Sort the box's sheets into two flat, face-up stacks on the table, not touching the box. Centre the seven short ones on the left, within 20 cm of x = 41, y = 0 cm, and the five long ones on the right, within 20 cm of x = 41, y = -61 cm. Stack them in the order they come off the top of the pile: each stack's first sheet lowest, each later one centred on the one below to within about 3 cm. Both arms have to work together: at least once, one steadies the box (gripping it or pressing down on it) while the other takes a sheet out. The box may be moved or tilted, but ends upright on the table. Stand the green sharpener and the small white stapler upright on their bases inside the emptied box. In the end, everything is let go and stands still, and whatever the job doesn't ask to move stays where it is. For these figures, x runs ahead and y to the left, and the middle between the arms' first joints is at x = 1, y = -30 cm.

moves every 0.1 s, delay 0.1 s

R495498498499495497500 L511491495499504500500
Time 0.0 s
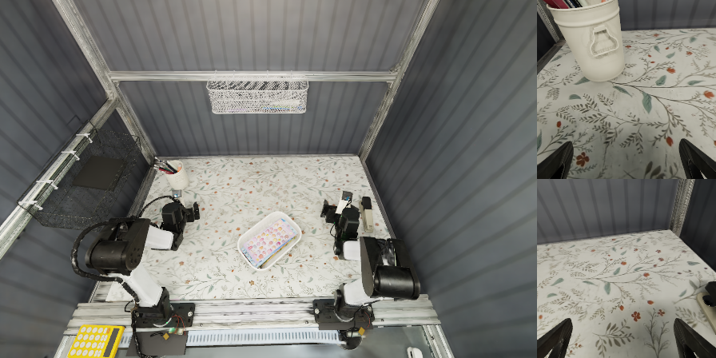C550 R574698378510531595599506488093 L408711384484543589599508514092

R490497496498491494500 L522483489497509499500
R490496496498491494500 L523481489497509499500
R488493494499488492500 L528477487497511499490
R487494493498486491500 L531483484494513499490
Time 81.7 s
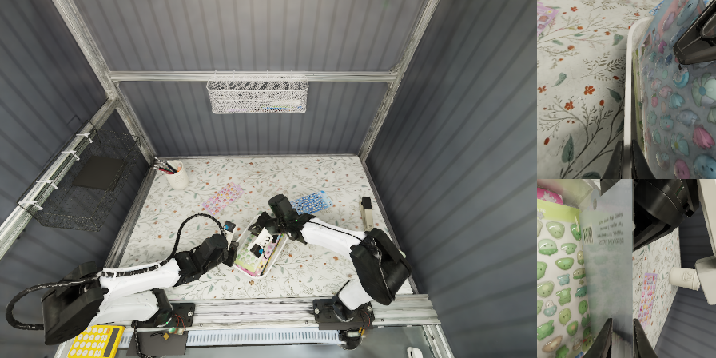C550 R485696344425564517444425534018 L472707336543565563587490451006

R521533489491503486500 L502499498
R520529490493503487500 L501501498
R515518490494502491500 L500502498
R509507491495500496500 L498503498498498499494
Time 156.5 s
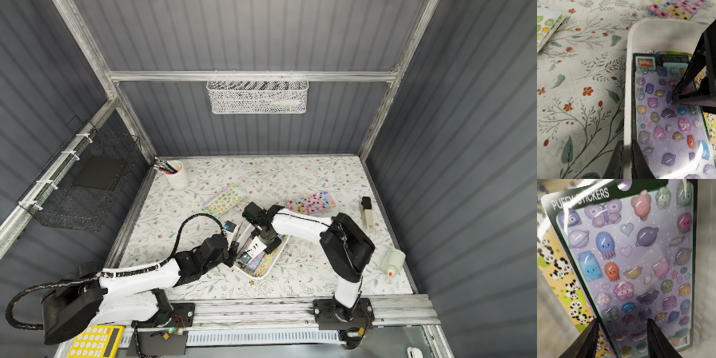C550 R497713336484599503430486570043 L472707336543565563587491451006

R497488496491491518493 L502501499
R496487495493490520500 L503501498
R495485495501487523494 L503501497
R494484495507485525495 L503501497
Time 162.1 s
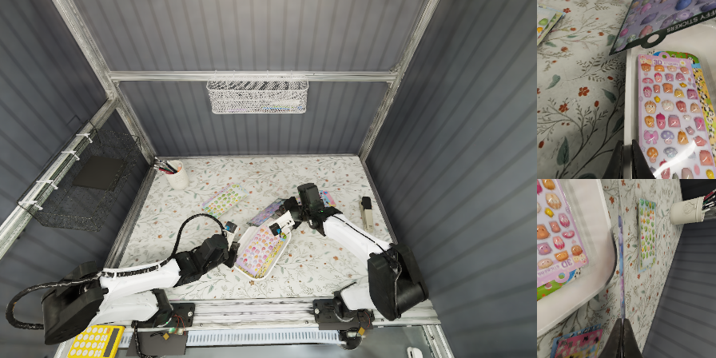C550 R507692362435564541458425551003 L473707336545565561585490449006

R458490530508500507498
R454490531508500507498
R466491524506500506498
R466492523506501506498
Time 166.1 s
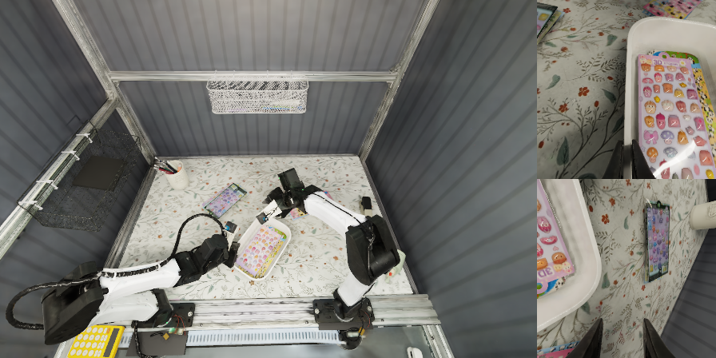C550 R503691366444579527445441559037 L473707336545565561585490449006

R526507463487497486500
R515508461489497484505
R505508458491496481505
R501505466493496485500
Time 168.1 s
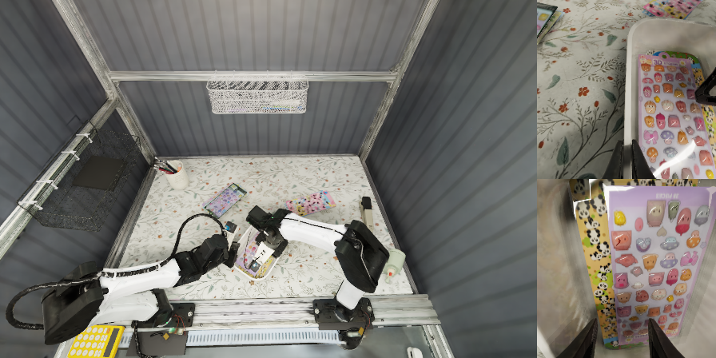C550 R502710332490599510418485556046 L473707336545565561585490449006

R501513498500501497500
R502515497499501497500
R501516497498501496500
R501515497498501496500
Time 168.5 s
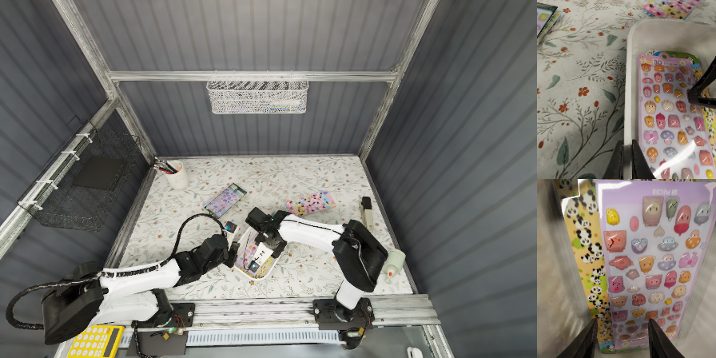C550 R502713333490599511419485556046 L473707336545565561585490449006

R501513497498501496500
R502510496498501497500
R502508496499501497500
R503508495498501497500
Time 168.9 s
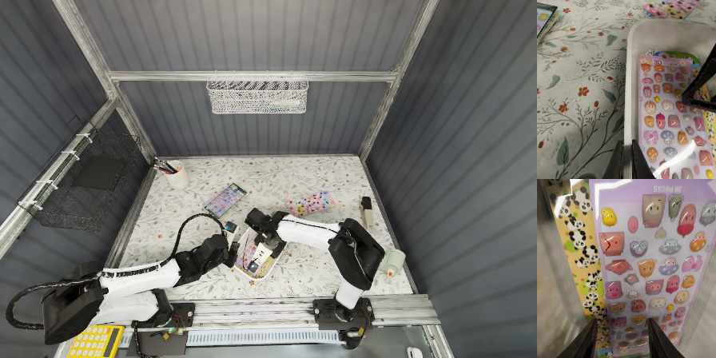C550 R501714333489599511419485556046 L473707336545565561585490449006

R504508495498501497500
R504508494498501496500
R504507495498501496500
R503505496499501497500
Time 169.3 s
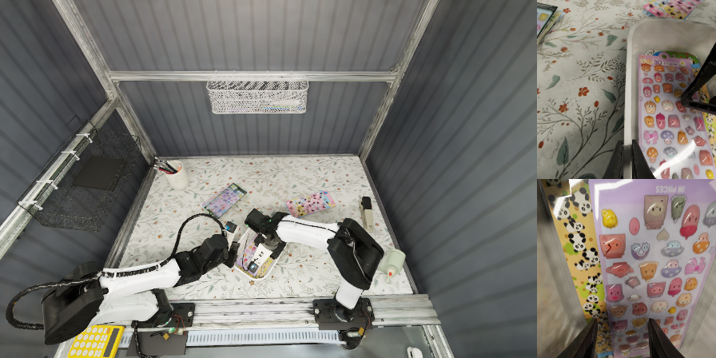C550 R501715332491599511419487557046 L473707336545565561585490449006

R503502498
R503500499
R502500499
hold
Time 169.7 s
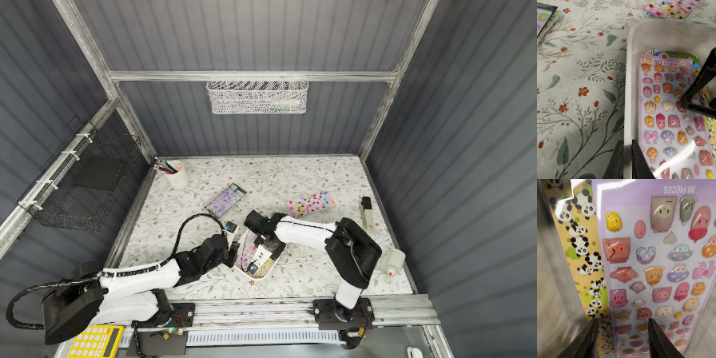C550 R502716332493599510419488557046 L473707336545565561585490449006

hold
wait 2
R498499501500501501500
R497499502499502501500
R495499504499505501500
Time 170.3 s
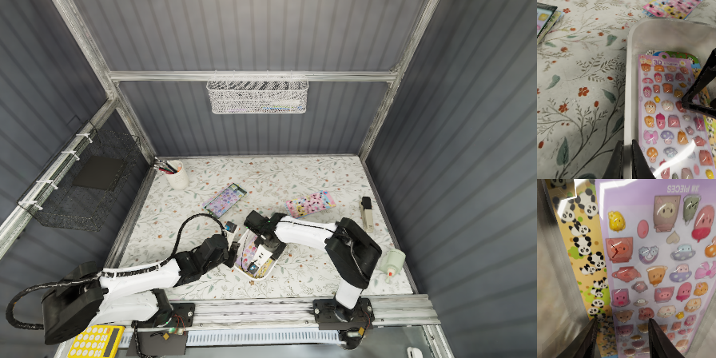C550 R502716332493599510419488558046 L473707336545565561585490449006

R494499506499508501500
R491497509499510502500
R488496511500512503500
R489496510500509503500
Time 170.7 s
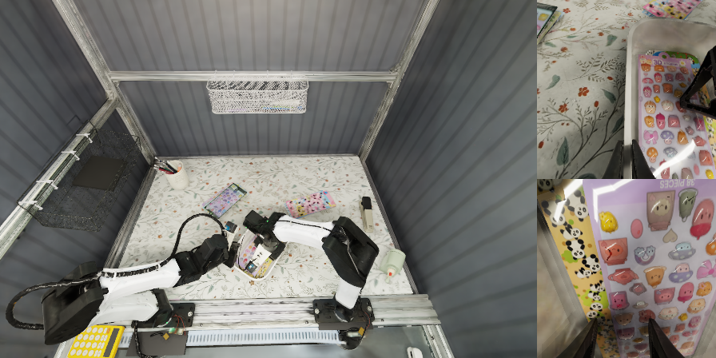C550 R502716333495599509424490564046 L473707336545565561585490449006

R489496510501506503500
R489496510501504503500
R487496511501502503500
R488496511501501503500
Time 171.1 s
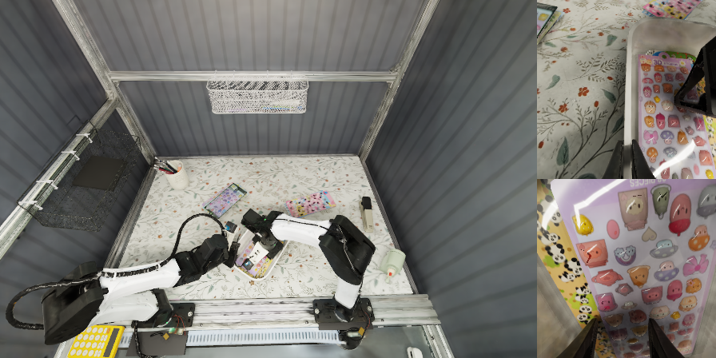C550 R500716334495599509427490567046 L473707336545565561585490449006

R489496510502501504500
R490496509502501504500
R490496508502501504500
R490496508502501504500
R490496508502501504500
R491496508502501504500
R491496508502501504500
R492496507502500503500
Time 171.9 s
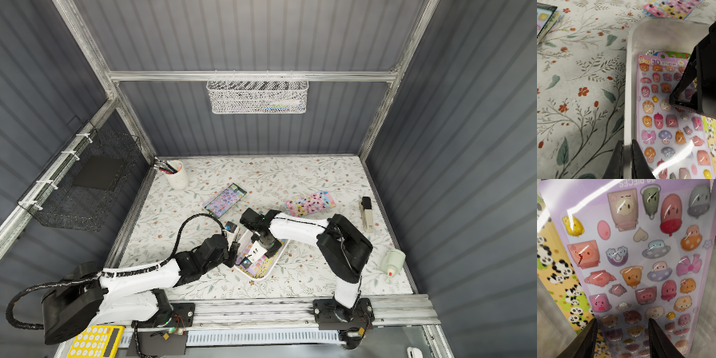C550 R498716335494599510427489568046 L473707336545565561585490449006

R493496506
R496497504
R496497504
R496497503
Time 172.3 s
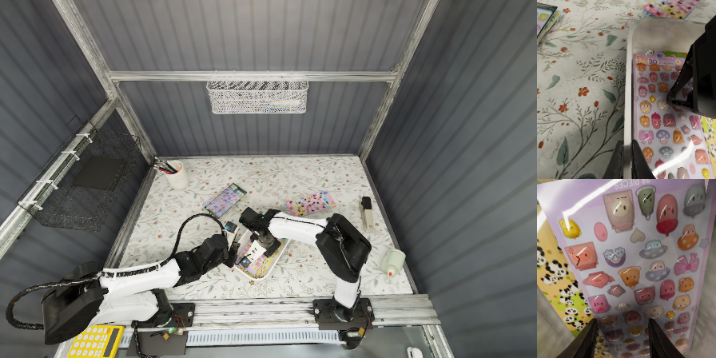C550 R498716335494599510427489568047 L473707336545565561585490449006

R496497503
R496498503
R496498503
R495498502
R496498502
R496498502
R497498503
R497498502
R496498502
R496498502
R497498502
R498499502
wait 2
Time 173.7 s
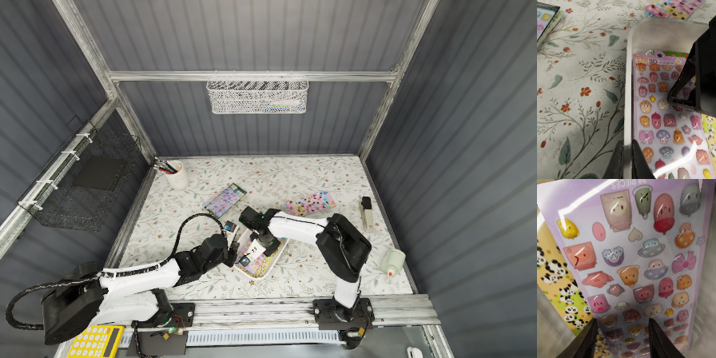C550 R498716336493599510427488568047 L472707336544565562586490450006

hold
R499497500499500504500
R498494500498500506500
R498492499495499510495
R498489497492497512495
R498488496489496515493
R498489495487495516500 L502501497
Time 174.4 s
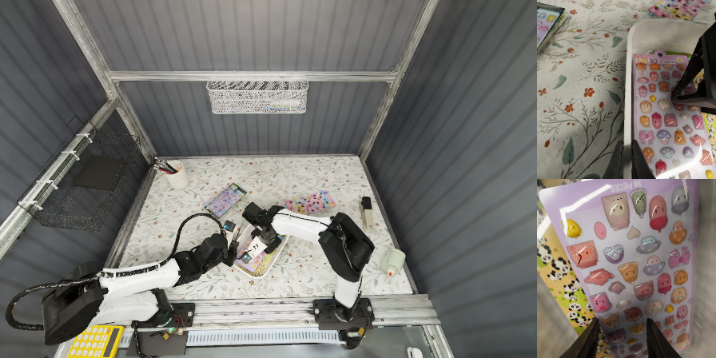C550 R497714337482598502429486569041 L472707337543565563587490451006

R497488494489493518494 L502501497
R496486493492491521500 L503501496
R495483493499489524494 L503502496
R493482494505487525500 L503502496
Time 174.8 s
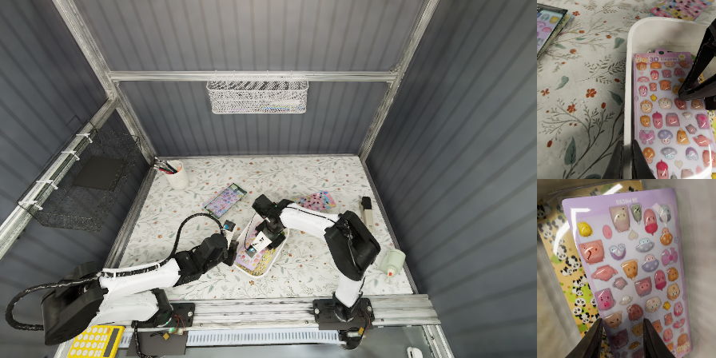C550 R497710337464593494429477566034 L471707337542564564587491452006

R492483496511487524494 L503502496
R491484498515487522500 L503501496
R490487501518489521495 L503501496
R489488506520491521500 L503501496
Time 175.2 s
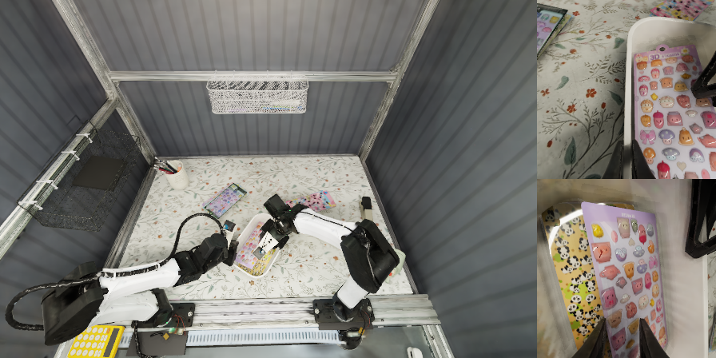C550 R497707337449586501429457556029 L471707337542564564587491452006

R488492509521494520494 L503501496
R486493513521497520495 L503501496
R483493516517499515495 L503501497
R480490519513499511500 L503501497
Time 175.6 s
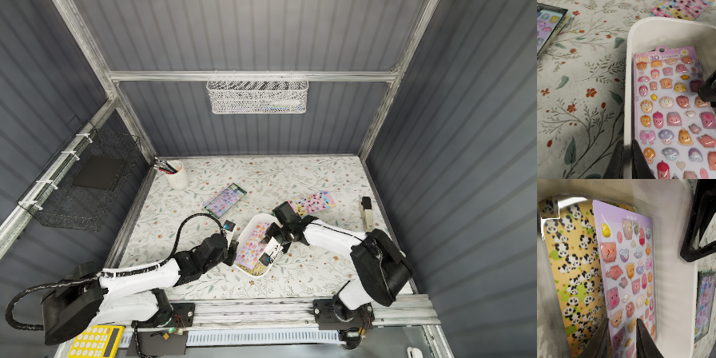C550 R498709336440579508433444548024 L471707337542565564587490452006

R481488518510499509488 L503501497
R482490517509499507488 L504501496
R484490516510499508481 L505500496500503500494
R486489514510499508486 L507499496501504500494
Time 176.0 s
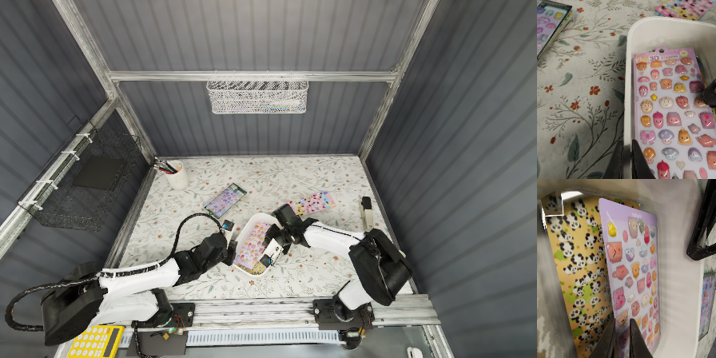C550 R498711336440580508432444548006 L470707337540565564588491454006

R489476512510499508494 L508499496501505499494
R494464510509500508494 L508499495501505499494
R501447507509500509494 L508499495501505499494
R507434503508501510495 L508500495500504499494
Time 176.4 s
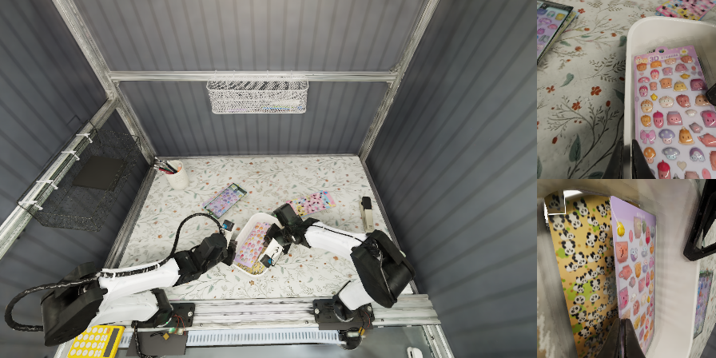C550 R498702337436576513435438543004 L471707337542564564587492452006

R512437498506500510500 L506501495499503499494
R517447494505500508500 L502502497
R514470495503500504500 L499503499
R510487497 L497503501
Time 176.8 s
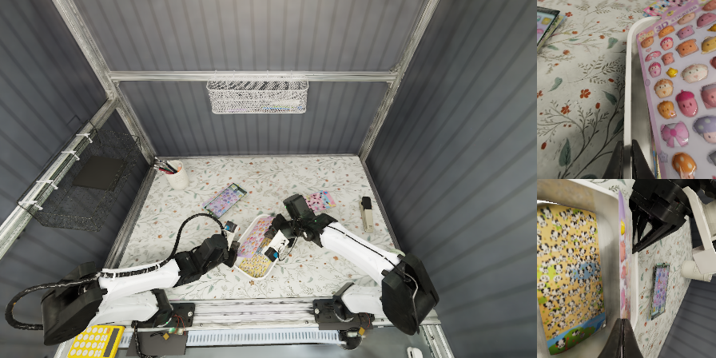C550 R500685338428567518442428539003 L474707335546565560584489447006

R507501495 L494501505500496501494
R505505495497500497498 L491500508502494502494
R505505495496501497498 L491499509502493501494
R505505495496501497498 L492498509502493501494
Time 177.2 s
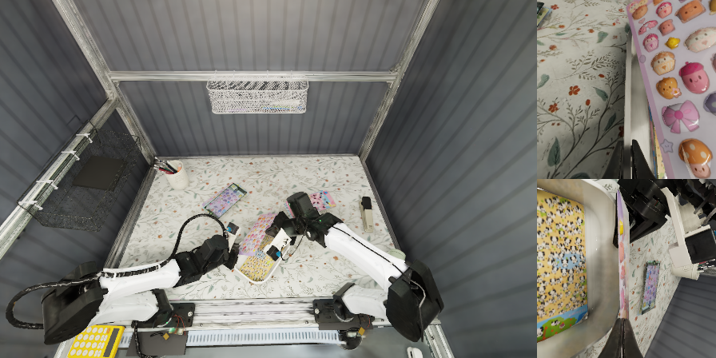C550 R500684338428567519442427536003 L474707334548566558583488445006

R505506495496501498498 L492498508502494501494
R505507495496501497498 L494499507502495501494
R505508494496501497498 L495499505501496500494
R504507494496500498498 L496499504501497500494
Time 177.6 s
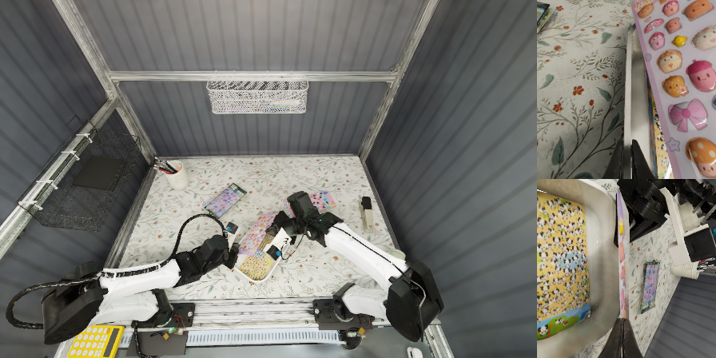C550 R501684338429567519442428537003 L474707335546565560584489447006

R504505496497500498498 L497499503
R503504497 L498499502
R501503498 L499499502
hold
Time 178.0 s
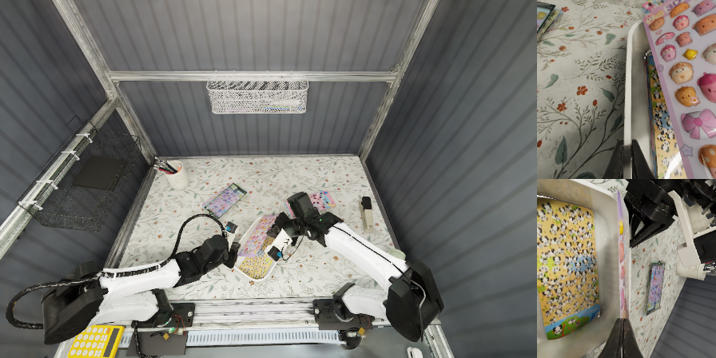C550 R502685337430569517440430539003 L473707335545565561585490449006

hold
hold
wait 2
R507501513501506502498
R514501527502511503498
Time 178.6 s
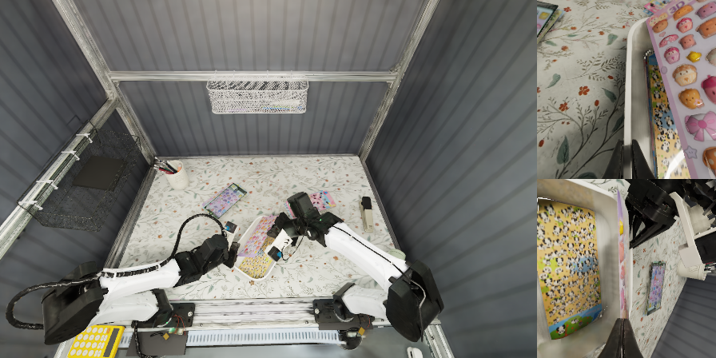C550 R502685337430569517441430539003 L473707335544565561586490449006

R513501526503510503498
R513501530503512503498
R513502533503513503498
R516503538503515503498
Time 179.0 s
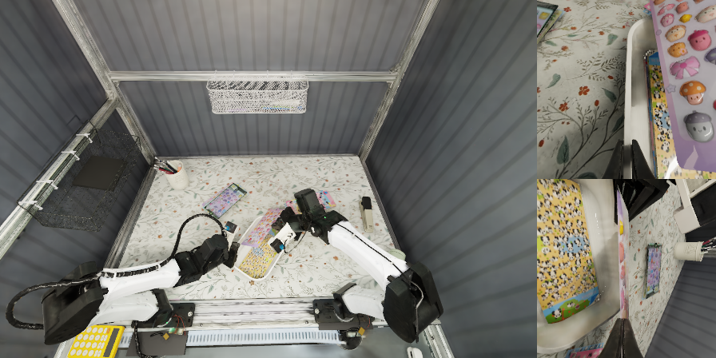C550 R508684347430565530450426545003 L473707335544565561586490449006

R515506545504517503498
R510507547504516504498
R505506537504513503498
R491506533504508503498
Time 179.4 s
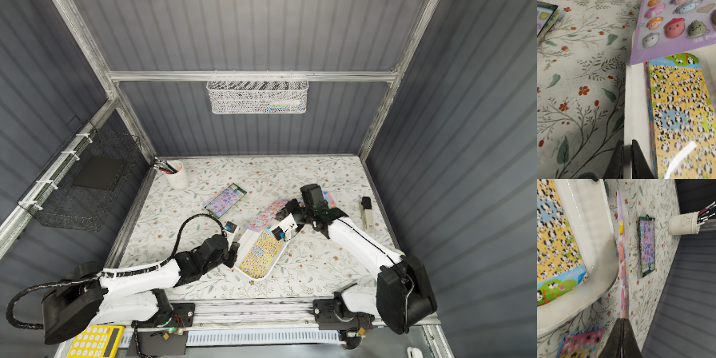C550 R511686358433563540458424550003 L473707335544565561585490449006

R477505530505505503498
R471506530505503503498
R462502530507501504498
R459494531509500505498
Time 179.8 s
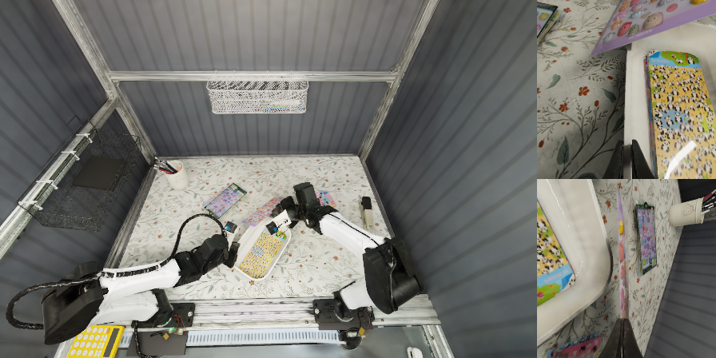C550 R503691365433562541460423550003 L473707335545565561585490449006

R456493532509500505498
R468493525508501504498
R468495524507501504498
R466497524507500504498
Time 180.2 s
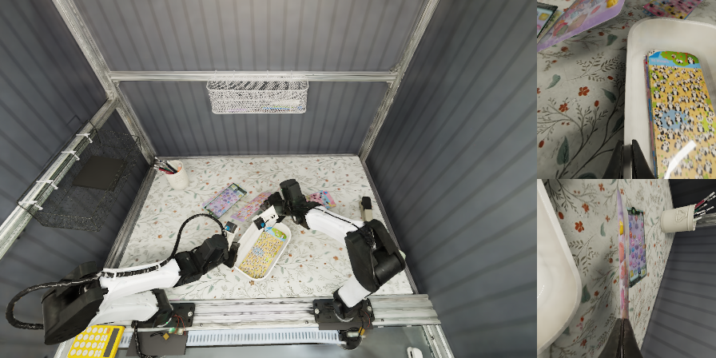C550 R492692371430558542462420546003 L473707335545565561585490449006

R457499528507499504498
R467498521506500503498
R468498521506500503498
R465497522506500504498
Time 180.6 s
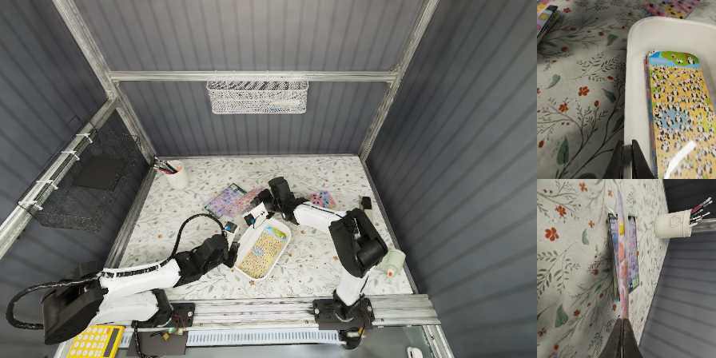C550 R484693375429556542462418544003 L473707335545565561585490449006

R457500526507499504498
R465502520506499503498
R466504519505500503498
R465504522506500504498
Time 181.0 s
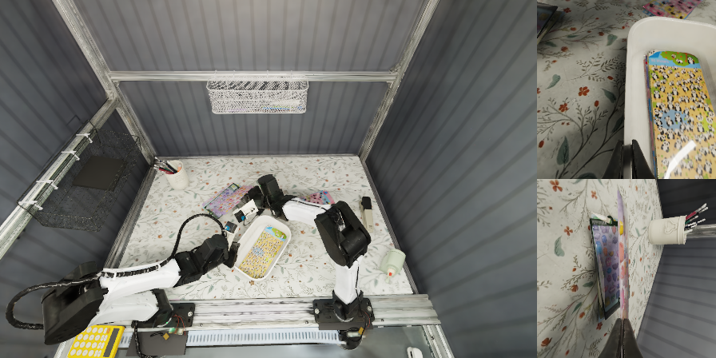C550 R473695380426553542462416540003 L473707335545565561585490449006

R462504524506500504498
R465515522505500503498
R469523521504500503498
R475528520504501502498
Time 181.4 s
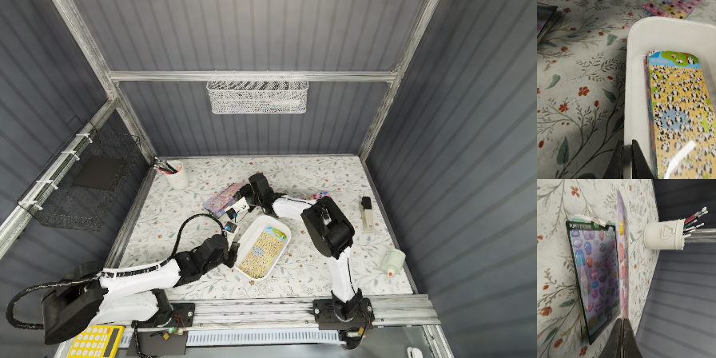C550 R463699386424550542464415537003 L473707335545565561585490449006

R479529519503501502498
R485514513503501502514
R489502508503501502512
R498500499502501501517
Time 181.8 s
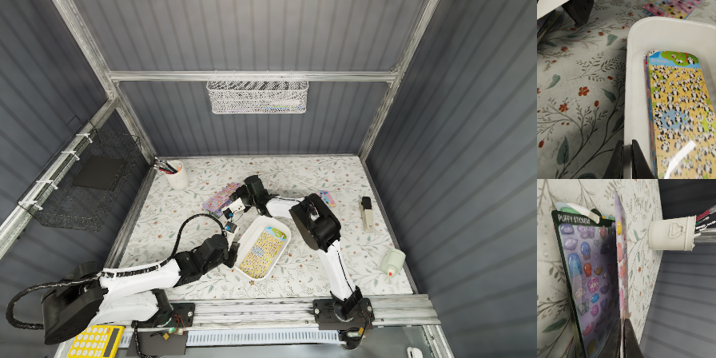C550 R460705390424549542464414536014 L473707335545565561585490449006

R503498494502501501508
R509497487502501501508
R515494481
R518470488504501502505
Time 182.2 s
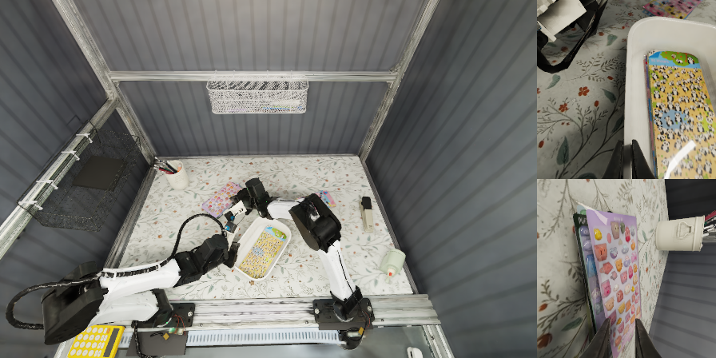C550 R463710386425552541462416539024 L473707335545565561585490449006

R518449497505501503500
R525442499503501501505
R535450493499501498500
R542474484494500493500
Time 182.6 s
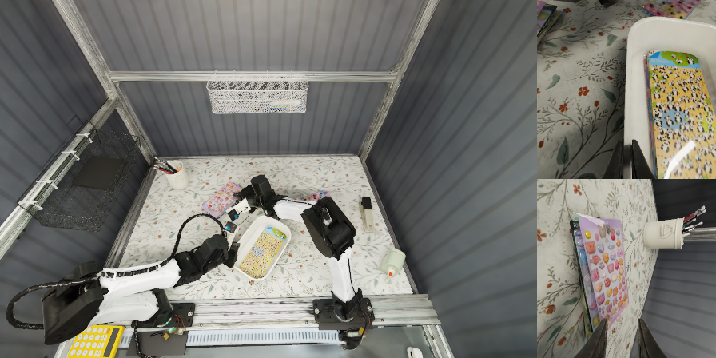C550 R469692385424548544466413537030 L473707335545565561585490449006

R543495475490499489500
R541511470487498486500
R541516468486498485505
R542514467486499485505
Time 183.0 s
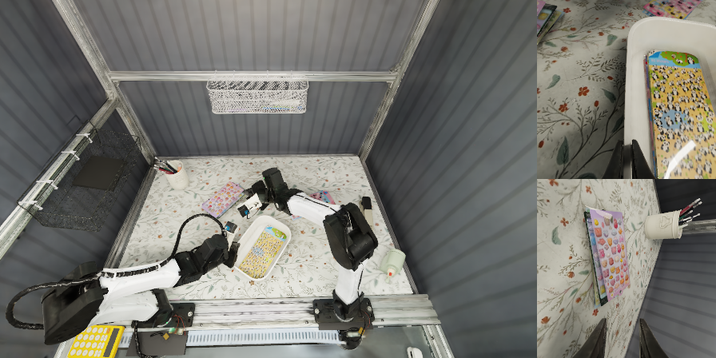C550 R482689379430559540459421545032 L473707335545565561585490449006

R544512467486499486500
R532510474490498490500
R532511474489498489500
R534512471488498488500
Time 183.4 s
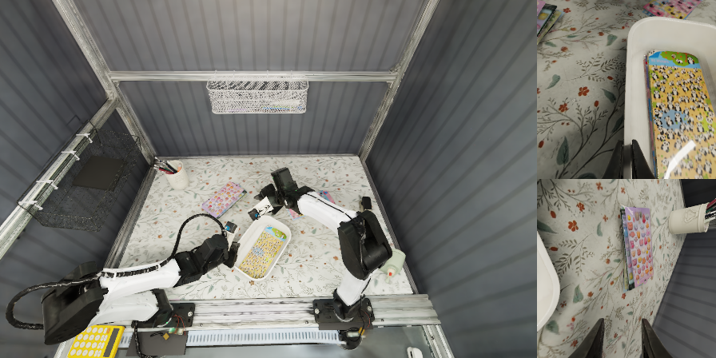C550 R492689372437570534452430553034 L473707335545565561585490449006

R539511469487498488500
R540508465487498486500
R540509461486497485500
R532511463487497485500
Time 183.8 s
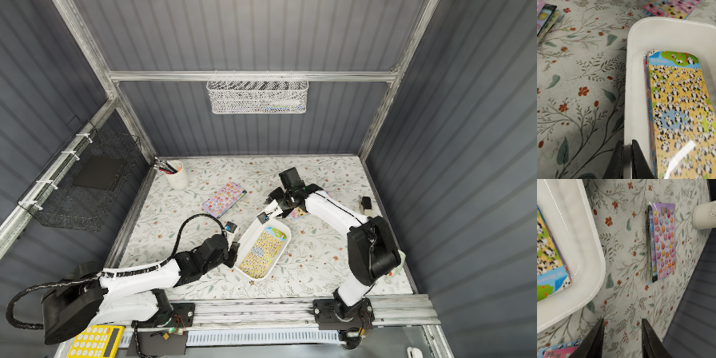C550 R504691363446581523444445562034 L473707335545565561585490449006

R522514460488495482500
R514515458489494479500
R506515455490492477500
R499512454491491476500
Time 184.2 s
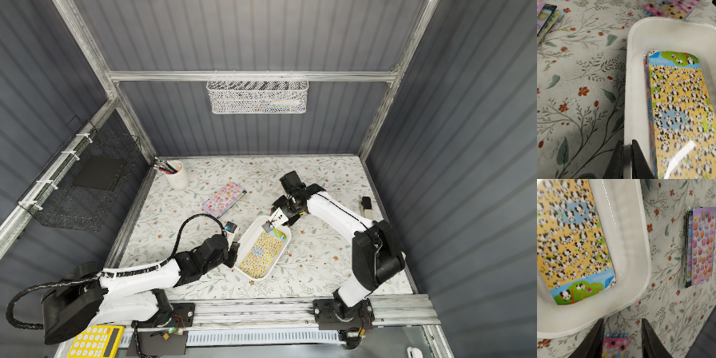C550 R506694351459591511432462563034 L473707335545565561585490449006

R499513455491492475500
R500516455490493473500
R502522456489495472496
R504525457488495472500
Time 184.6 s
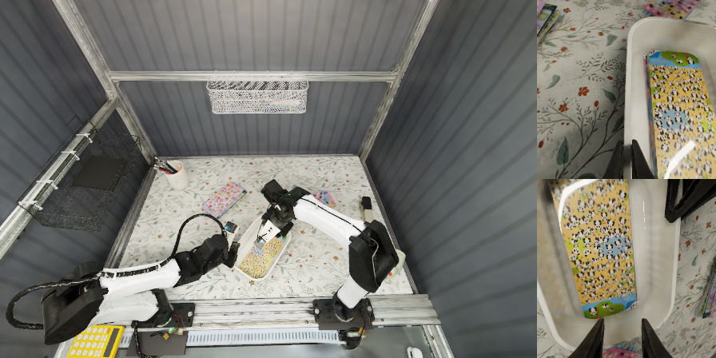C550 R502696339475597502421478557033 L473707335545565561585490449006

R507530468491497477500
R509531479494499483500
R510530487496500487500
R510524491497500490500
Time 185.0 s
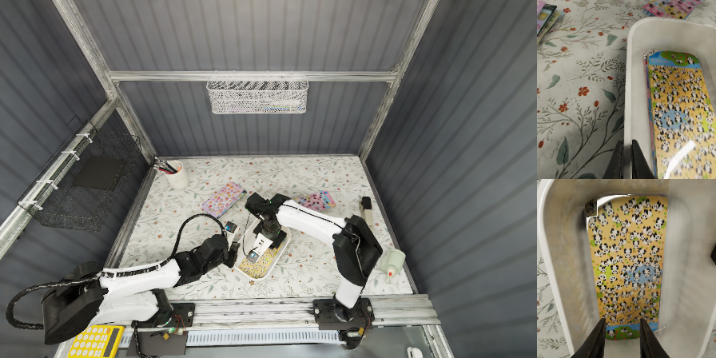C550 R502704331491599494417495556031 L473707335545565561585490449006

R508523493498499492500
R507523495499499494500
R507523495499499494500
R506522495498499495500
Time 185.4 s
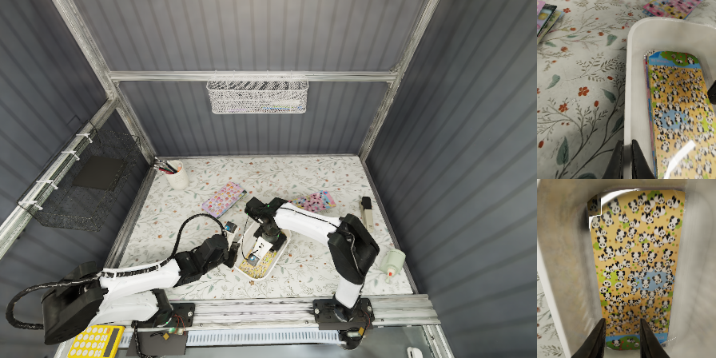C550 R502707331492600494418497557031 L473707335545565561585490449006

R505520496498499495500
R505520495498499495500
R506520495498499495500
R507520494498499495500
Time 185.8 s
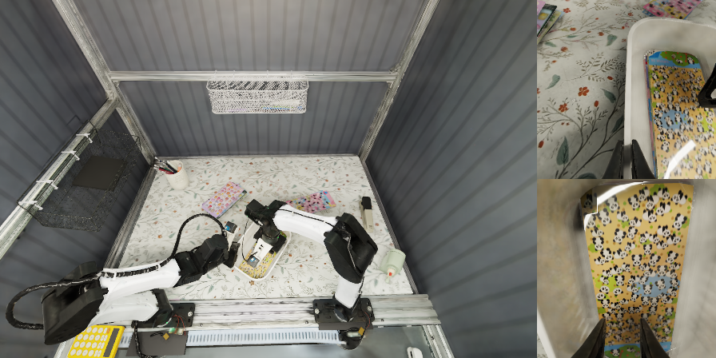C550 R502711331492600494418497557031 L473707335545565561585490449006

R507516494498499495500
R506513495498499495500
R506511495498499495500
R507511494498499494500
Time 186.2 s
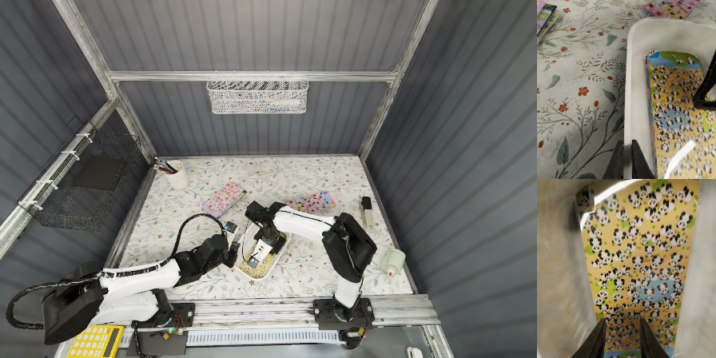C550 R502712331492600495418496557031 L473707335545565561585490449006

R507510494498499494500
R508510494498498494500
R507509494498499495500
R506506495498499496500
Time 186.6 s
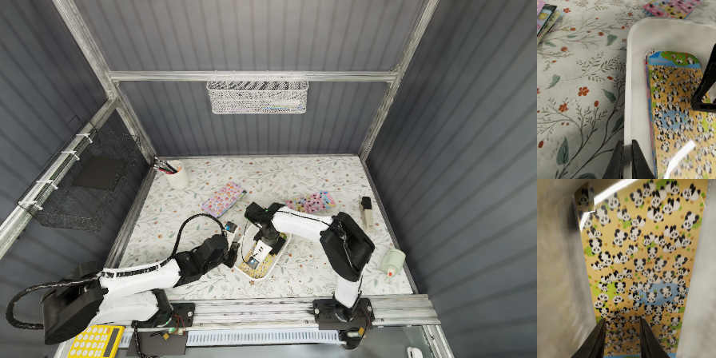C550 R502714331494600494417499556031 L473707335545565561585490449006

R505502497499499497500
R503501498
R502500499
hold
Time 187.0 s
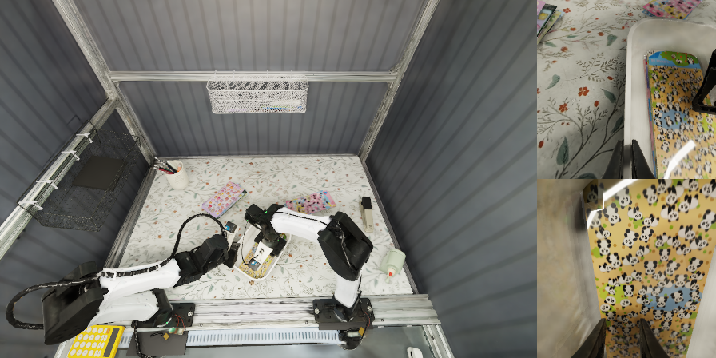C550 R503715330497600493417501556031 L473707335545565561585490449006

hold
R500504500
R499507500
R499510500
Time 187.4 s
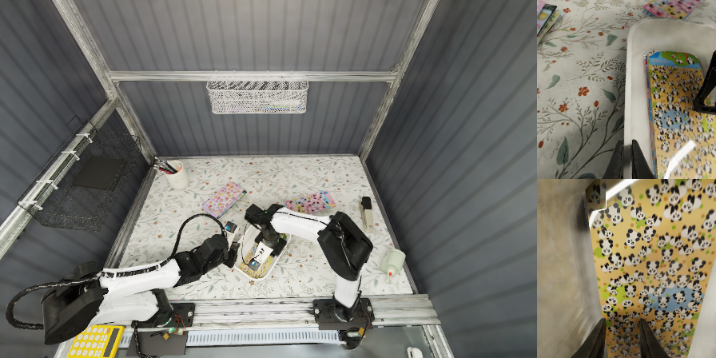C550 R504715330498600492417502556031 L473707335545565561585490449006

R497510502
R492507505
R489505508
R485505511
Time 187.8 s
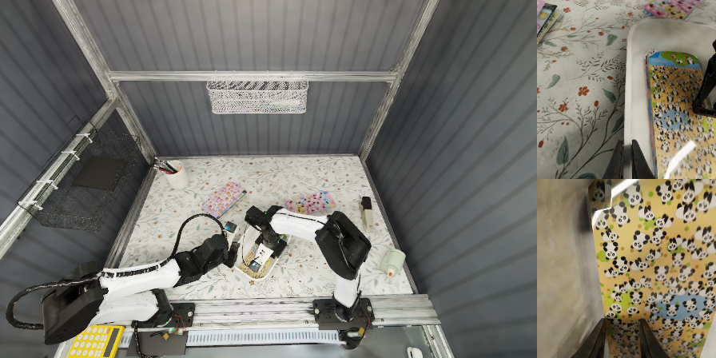C550 R504717329499600491417504556031 L473707335544565561586489450006

R481504513501500503500
R479504515502500503500
R478504515502500503500
R479504514502500504500
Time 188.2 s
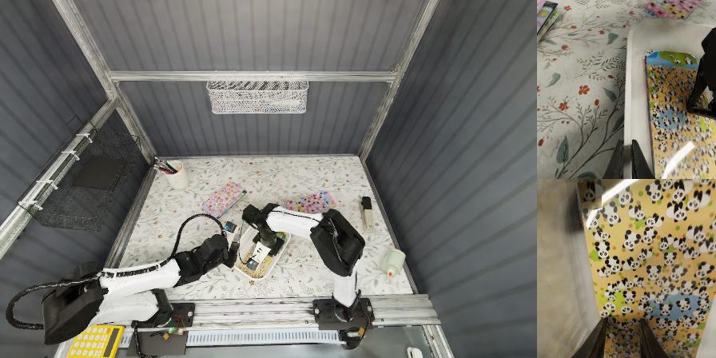C550 R502717331500600490417506556031 L473707335544565561586489450006

R480504514502500504500
R483499512503500504500
R486494510502500504500
R493492505506501503526
